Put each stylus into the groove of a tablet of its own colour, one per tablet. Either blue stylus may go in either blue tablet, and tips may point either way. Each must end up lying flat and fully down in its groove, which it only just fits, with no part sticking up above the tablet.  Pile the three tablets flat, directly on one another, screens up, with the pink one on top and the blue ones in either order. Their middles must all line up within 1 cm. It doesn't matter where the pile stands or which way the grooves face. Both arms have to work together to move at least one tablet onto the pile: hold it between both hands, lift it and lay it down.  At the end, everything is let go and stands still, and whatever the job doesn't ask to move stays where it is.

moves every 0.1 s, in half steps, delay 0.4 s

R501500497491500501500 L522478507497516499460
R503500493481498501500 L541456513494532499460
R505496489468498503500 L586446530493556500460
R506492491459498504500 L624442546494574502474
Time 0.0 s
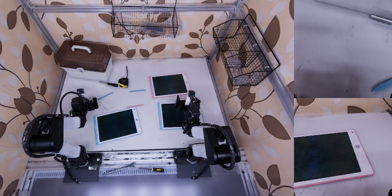C562 R559710366504530595600502496093 L402724366489558581599497515092

R504504485449496504500 L655472546486586505483
R503526473439496503500 L666498536482590505495
R504536463435496504500 L665514532480590509500
R504532461436496503500 L663512529482590510500
R504522461438496501500 L664504530487590509500
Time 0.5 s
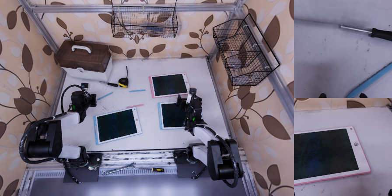C562 R560706366503539592600502496093 L413716372509560580600497491030

R504520461440494500500 L661500530490590510500
R503518459438494499500 L659504526489590512500
R505516458438492499500 L657506520489590512500
R505512458440492498500 L653524514487592514500
R507510457442492496500 L647540508489592515500
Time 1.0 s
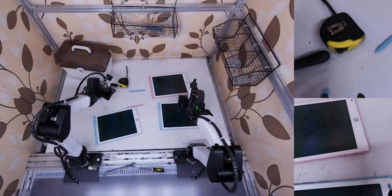C562 R561707363502565576600502496093 L441717381541568560583499445027

R504508456449492496500 L612556493487580514500
R503506459454494497500 L580560479486570512500
R503504466470496499500 L537542465487546509500
R503502476480496499500 L514522468489528502500
R502498482488498501500 L504506471492516498500
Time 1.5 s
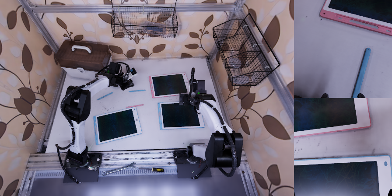C562 R562708360501586550600500499093 L473717394560574531542503409027

R502494492493498500500 L506498481493510497500
R501492497 L507496485495508496500
R500492500 L508496490495506496500
R500494500 L508494494497506495500
L508498497
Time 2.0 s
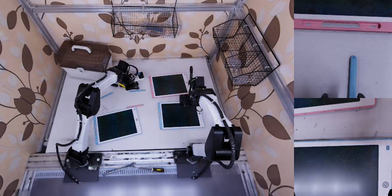C562 R562710355501594534600498501093 L482725393561579511516501401027

L503502498
L501508497
L499506498
hold
hold
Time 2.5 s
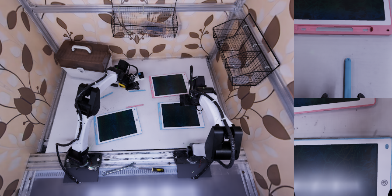C562 R562709355501594533600498502093 L483724392562578508513499401027

hold
L502514499
L501526497503502501500
L501536494
L502542492
L501540494
L503534498
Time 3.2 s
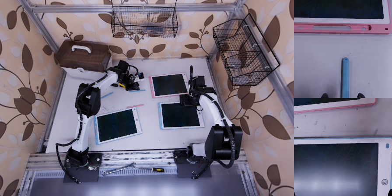C562 R562709355501595532600498502093 L483725391563578506513498401027

L504528499
L502528496501502502500
L500530493
L496530491498502504500
L499526491
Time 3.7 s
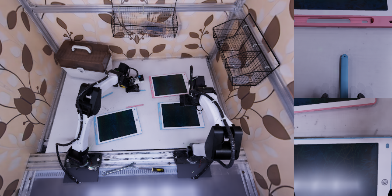C562 R562709355501595532600498502093 L482730391563578506512498401027

L498520494
L498516494
L498516494
L498516494
L498516494
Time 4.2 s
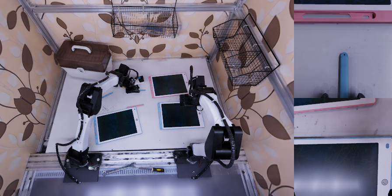C562 R562709355501595532600498502093 L482732391562578506511498401027

L498516494
L498516494
L498516494
L497514492
L494518492496498505500
L493520490495498506500
L492520488493498507500
L492520488493498507500
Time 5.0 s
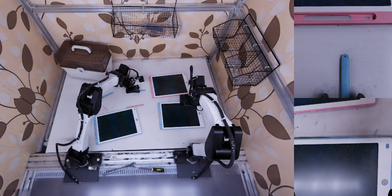C562 R562709355501595532600498502093 L483732391563577506511499401027

L492520488493498507500
L492520488493498507500
L492520488493498507500
L492520488493498507500
L492520488493498507500
L492520488493498507500
L494514492495498506473
L495506493496498505473
L496508491495498503490
L496508491495498503493
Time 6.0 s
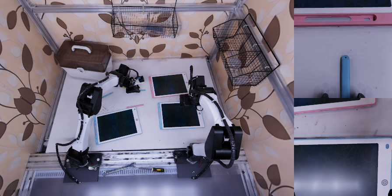C562 R562709355501595532600498502093 L483732391564577507511500401027

L496508491495498503493
L494508492495498506493
L494508492495498506493
L494508492495498506493
L494508492495498506493
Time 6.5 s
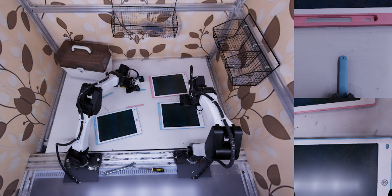C562 R562709355501595532600498502093 L483732391564577507511501401007

L494508492495498506493
L494460492495498506493
L494414492495498506493
L504396485495482503493
L516384484502468499493
L534378469509446496493
L555368464517430493493
L571380466522418490493
L581392476525410487493
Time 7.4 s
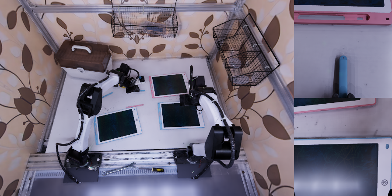C562 R562709355501595532600498502093 L483730388559580504514494401008

L575410482526404485493
L571420483524398486493
L566420479525396483493
L565416477526394482493
L558424475525394480493
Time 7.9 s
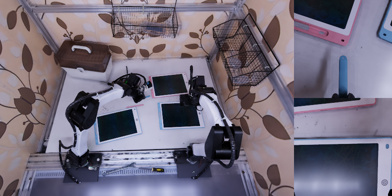C562 R562709355501595532600498502093 L494722368547585522547497412008

L555436474525394480493
L550466478522394482493
L537500469516394489493
L514510478514404493493
L499502488514416493493
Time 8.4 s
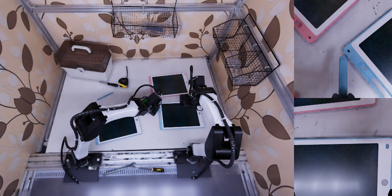C562 R562709355501595532600498502093 L510720353527583548583505445007

L482478505514440493493
L478460518514460493493
L478454525513476494493
L490454524512484492493
L498454526512488492493
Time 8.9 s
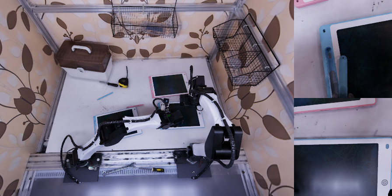C562 R562709355501595532600498502093 L522727342502580559599507487007

L501454526512490489493
L501458523510494490493
L498472518507496495493
L499474513504498495493
L503476508504498495493
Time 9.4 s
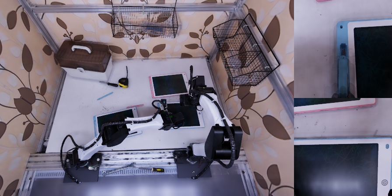C562 R562709355501595532600498502093 L519727342493579561600507502008

L506480501
L507482500
L506486498
L503492498
L502498496
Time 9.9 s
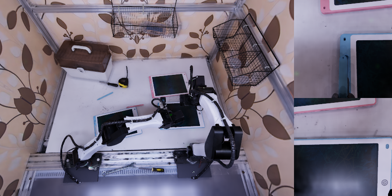C562 R562709355501595532600498502093 L518725344492577564600506505008

L501502497
L501504497
L501504497
L501504497
L501504497
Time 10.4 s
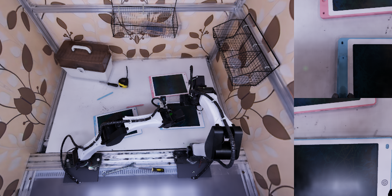C562 R562709355501595532600498502093 L519722345494576565600504506008

L499504498
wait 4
L501516502
L499528503
L501530504
L499538503
L499542503
L497546502
L495548503
L495548503
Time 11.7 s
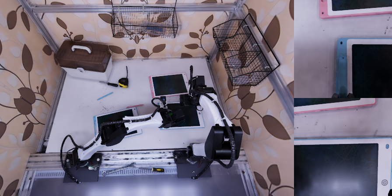C562 R562709355501595532600498502093 L520722345494576565600503506008

L495548503
L495550503
L492552503496500505493
L491554501496500508493
L488552501496500508493
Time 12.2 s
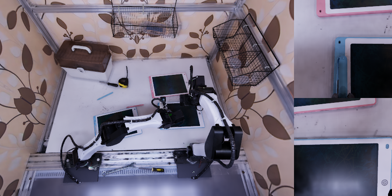C562 R562709355501595532600498502093 L520724345495576565600501506008

L489548502496500508493
L491548501496500508493
L491548501496500508493
L491548501496500508493
L491542501497500507493
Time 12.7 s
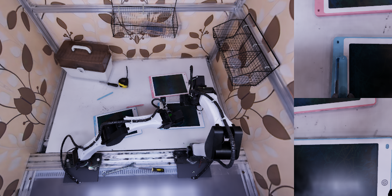C562 R562709355501595532600498502093 L520725345496575565600500506008

L491526501
L497508502
hold
hold
hold
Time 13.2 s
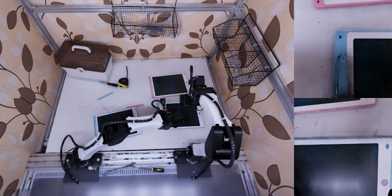C562 R562709355501595532600498502093 L520729345494576565600503506008

hold
L501498497497502499514
L501498497497500499510
L501498497499500498508
hold
hold
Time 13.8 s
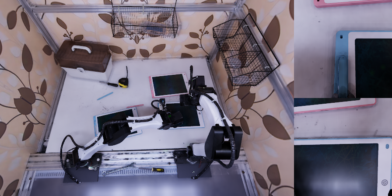C562 R562709355501595532600498502093 L519731346494576565600504506008

hold
hold
hold
hold
hold
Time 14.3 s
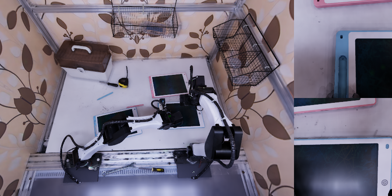C562 R562709355501595532600498502093 L519731346493576565600504506018

L501478497
L501458497
R480502502503486501460 L482436505496510501509
R456504503506472501460 L463414516493520500509
R422508507508452502460 L418410537492532498506
R395512507509438503474 L392420555492542496500
R382518506508430504484 L377446565491550494500
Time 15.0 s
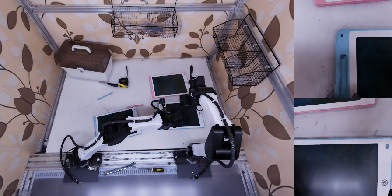C562 R562709355501595532600498502093 L519731345494576564600504505018

R382520506509428506500 L387464568493556493500
R381524507509426506500 L397474566493562493500
R381522507509424506500 L402474563494566495500
R378520506508424509500 L402472563497568495500
R378514509510424510500 L398470563497570495500
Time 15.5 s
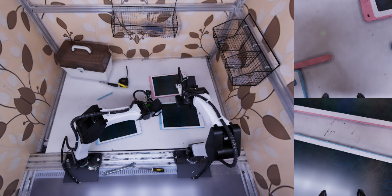C562 R547709357490593536594498533028 L493721351501585553599506488026

R374502514512424514500 L393474559496572498500
R372496518513422515500 L389476557496572501500
R371496514511422516500 L385482548493574505500
R372502508509422516500 L383480549495574506500
R373510502507422517500 L385502552496574508500
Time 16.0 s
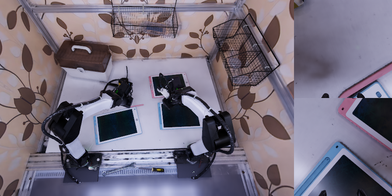C562 R525715358472592528570499571028 L463720363516590540592501460026

R375516499504420517500 L385534545492574510500
R380530495502420518500 L413552526490566510500
R387540491500420517500 L441550516490558507500
R414542481495430513500 L478526508497544502500
R436538474494438512500 L501506509500530500500
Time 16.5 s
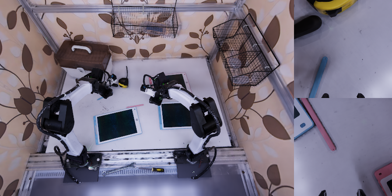C562 R501717363455588516531499595028 L434719376525593528574501433026

R465520471491458508500 L510494508503518498500
R481506469493474507500 L511492512503512498500
R490500471492484506500 L511494512503508498500
R492500474491490504500 L511494512503506498500
R493500476491492504500 L508496512
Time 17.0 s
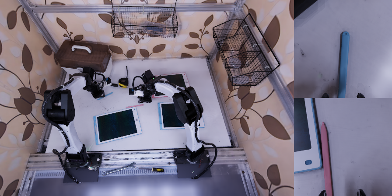C562 R483725366446584497491497600028 L422727377526595515555498417026

R493500476491494501500 L505500507
R494502480492494503500 L502502503
R495502486494496502500
R498502494
hold
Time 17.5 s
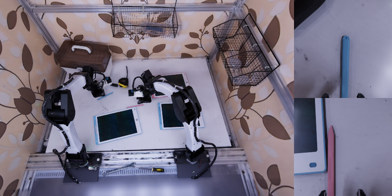C562 R482725364445583493484498599028 L423726379527595516552500415027

hold
hold
hold
hold
R503514498 L504514499
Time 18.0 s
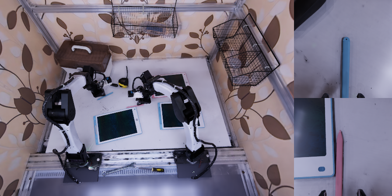C562 R481725362444582489481500598028 L423726379528595516552499415027

R505526497 L507522500500502500500
R507534493 L509530499
R509536492 L511530498
R507534493 L509530496
R503528498 L508530494
R504528499 L505532494
R507530495501502497500 L503530491497502499500
R510532493499502496500 L504530488
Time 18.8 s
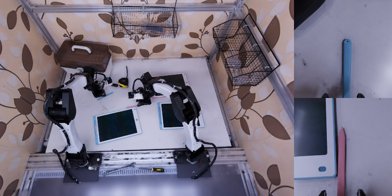C562 R482728361444582489481501598028 L424728380528595516552499414027

R512528492498502494500 L504524488496502501500
R511522495 L503520491
R509518496 L503516491
R509516496 L503512493
R509516496 L503510493
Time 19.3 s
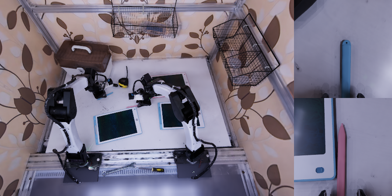C562 R482731361444582489481501598028 L424732379528595515551499414027

R509516496 L503510493
R508514497 L503508493
R506508501 L503508493
R503504501 L503508493
R503504501 L503508493
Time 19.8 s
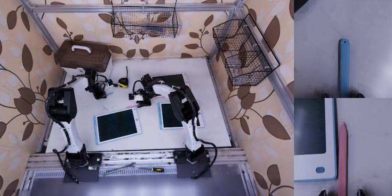C562 R482732361444582488481501598028 L424733379528595514551498414027

R503504501 L503508493
R503504498 L503508493
R502502499500502500472 L501506494500500500473
R502502499500502500472 L502504496500500500473
R502500496499500498491 L503504493497500499490
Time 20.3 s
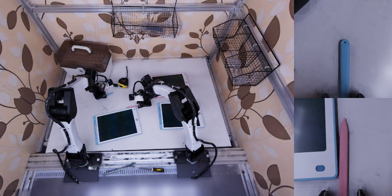C562 R482733361445583489481501598028 L424733379528595515551498414027

R504502495499500498494 L503504491497500499493
R504502495499500498494 L503504491497500499493
R504502495499500498494 L503504491497500499493
R504502495 L503504491
R504502495 L503504491
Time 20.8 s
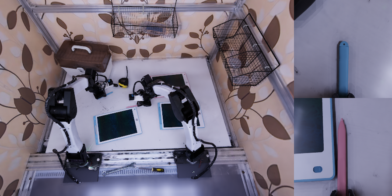C562 R482733361445583490482500598007 L424733380528595516551500414008

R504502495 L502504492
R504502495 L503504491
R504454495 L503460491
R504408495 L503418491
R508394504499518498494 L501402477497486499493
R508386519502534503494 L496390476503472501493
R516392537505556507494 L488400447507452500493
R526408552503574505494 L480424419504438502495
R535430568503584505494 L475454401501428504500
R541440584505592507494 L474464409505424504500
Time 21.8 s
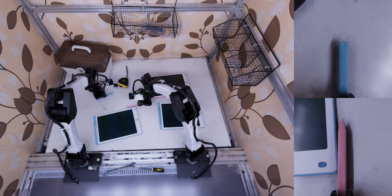C562 R484728361447584490485503599007 L425728377528595513552496415007

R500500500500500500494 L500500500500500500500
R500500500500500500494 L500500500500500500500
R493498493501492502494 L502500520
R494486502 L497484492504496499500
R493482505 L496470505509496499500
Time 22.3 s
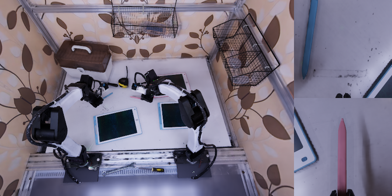C562 R489719367450586510523503597007 L424719358523596518574495433000

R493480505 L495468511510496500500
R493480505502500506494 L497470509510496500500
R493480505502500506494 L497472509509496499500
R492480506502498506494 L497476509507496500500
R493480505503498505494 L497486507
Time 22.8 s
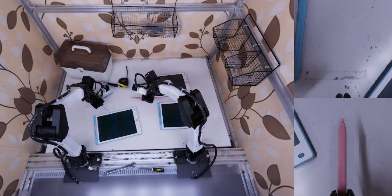C562 R490722367452587509524503597007 L425723357523596514573492432000

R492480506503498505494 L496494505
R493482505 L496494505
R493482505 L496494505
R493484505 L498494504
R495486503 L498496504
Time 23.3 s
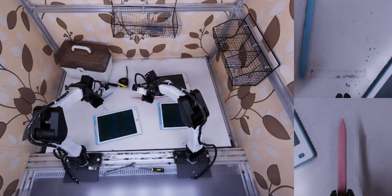C562 R490722367452587509524503597007 L425720358523596517574494433000

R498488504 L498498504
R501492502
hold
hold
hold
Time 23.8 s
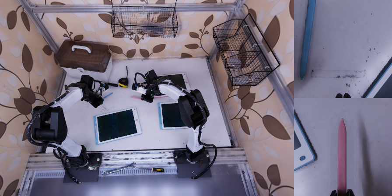C562 R489720367450586510524503597007 L425720358523596517574494433000

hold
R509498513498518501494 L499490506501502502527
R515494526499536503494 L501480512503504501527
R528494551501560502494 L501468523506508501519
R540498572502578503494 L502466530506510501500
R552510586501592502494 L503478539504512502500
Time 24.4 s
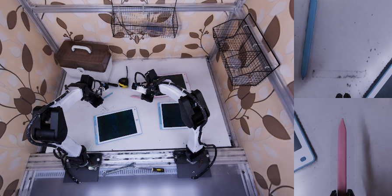C562 R489719367450586510524502597007 L425719358523596518574495433004

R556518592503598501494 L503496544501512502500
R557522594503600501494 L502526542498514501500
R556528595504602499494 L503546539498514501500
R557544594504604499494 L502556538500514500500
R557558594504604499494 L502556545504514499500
